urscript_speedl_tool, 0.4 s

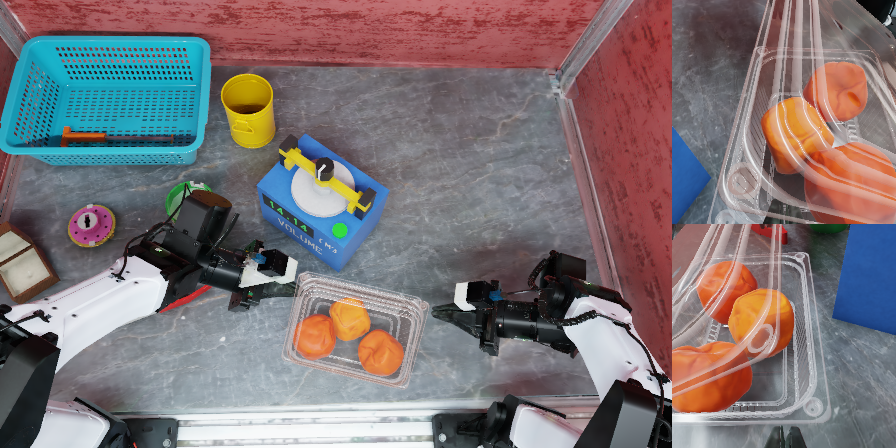R 210 752 173, -88 44 19, 22 1 97, 0. L -23 744 203, 90 42 -15, -16 0 -99, 0. Camera 851, 5 92 39, 100 -6 0

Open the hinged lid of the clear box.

speedl(in_tool([0.002, 0.008, -0.006, -0.03, -0.01, -0.02]), a=5) # right
rq_move(255) # right
speedl(in_tool([0.085, 0.078, -0.038, 0.03, 0.03, 0.06]), a=5) # left
rq_move(255) # left
